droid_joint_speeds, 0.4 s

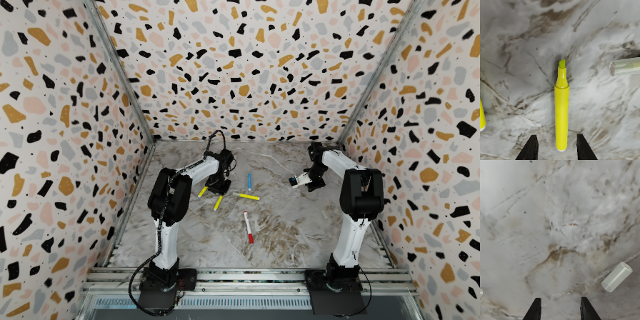R joints 2 117 89 -62 0 -98, 382 -289 63, -1 1 -100, 98 17 -1, 33. L joints -26 117 88 -60 -1 -6, 350 139 58, 2 1 -100, -33 -94 -2, 32. Camera -133 53 875, 64 -1 -77, 0 -100 1

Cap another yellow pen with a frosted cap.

[0.00, 0.00, 0.00, 0.00, 0.00, 0.00, 0.65, 0.00, 0.01, 0.01, -0.01, 0.01, 0.00, 0.65]
